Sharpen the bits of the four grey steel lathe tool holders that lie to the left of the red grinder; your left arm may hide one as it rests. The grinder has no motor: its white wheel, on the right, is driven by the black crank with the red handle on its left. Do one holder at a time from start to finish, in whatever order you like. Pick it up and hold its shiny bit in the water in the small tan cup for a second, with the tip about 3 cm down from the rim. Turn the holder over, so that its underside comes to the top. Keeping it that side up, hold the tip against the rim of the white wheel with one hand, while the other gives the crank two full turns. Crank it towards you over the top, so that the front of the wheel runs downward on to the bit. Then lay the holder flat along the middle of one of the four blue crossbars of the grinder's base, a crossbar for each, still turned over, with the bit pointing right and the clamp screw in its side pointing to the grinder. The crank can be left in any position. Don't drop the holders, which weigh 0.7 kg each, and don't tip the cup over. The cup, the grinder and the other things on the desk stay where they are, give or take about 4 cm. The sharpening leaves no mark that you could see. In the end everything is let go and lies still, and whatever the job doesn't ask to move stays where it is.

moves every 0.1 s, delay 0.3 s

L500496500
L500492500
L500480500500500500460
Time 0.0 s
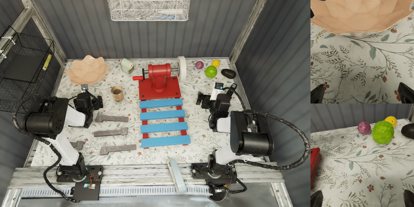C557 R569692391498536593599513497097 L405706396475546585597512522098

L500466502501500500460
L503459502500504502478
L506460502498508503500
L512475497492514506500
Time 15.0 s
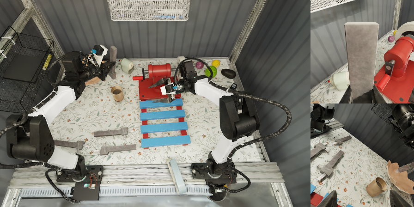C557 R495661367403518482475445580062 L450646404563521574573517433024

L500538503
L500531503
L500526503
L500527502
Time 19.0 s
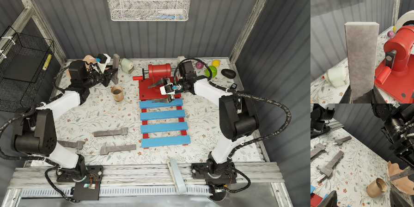C557 R493662367403518481475445580062 L451656405564522573572516432024

R480491520504502500500 L514488459518519503490
R480490520504503500500 L516497453520521503490
R479490520504503500500 L517498453522522503490
R485492516503502500500 L511492467519515502490
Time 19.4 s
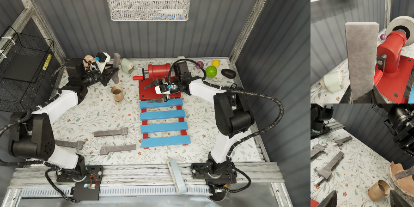C557 R488664369404518480473448581062 L454652400571519568565519427024

R485492517503502501500 L511488468520515502490
R486492517503502501500 L511487469521514502490
R486492516504502501500 L510491469519513502490
R487492514504502501500 L510496471517513502490
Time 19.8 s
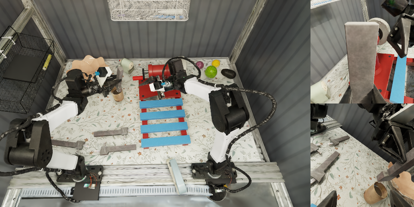C557 R483664372404519480473447581062 L458655387583512555550529418024

R489491513504502501500 L508498475514511502490
R490491512504502501500 L507499479512510502490
R491491512504502501500 L506500482510508501490
R492492511504502500500 L505501485509506501490
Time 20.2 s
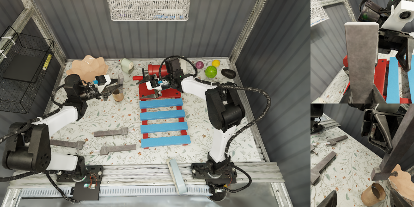C557 R480664375404518480473448581062 L461653378589504545539542418024

R493492510504502500500 L503502489506504501490
R494492510503502501500 L503504491505503501490
R494493509503502500500 L502504492504502502490
R494494510503502500500 L503506492504502502490
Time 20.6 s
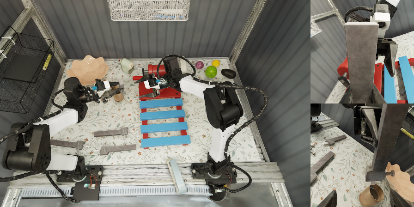C557 R478664376404519480473447580062 L463652373593500536531550419024

R494493510503502501500 L502508493503502502490
R495493508503502501500 L501508496
R496493508503502501500 L500508499
R496493507503502501500 L499508501
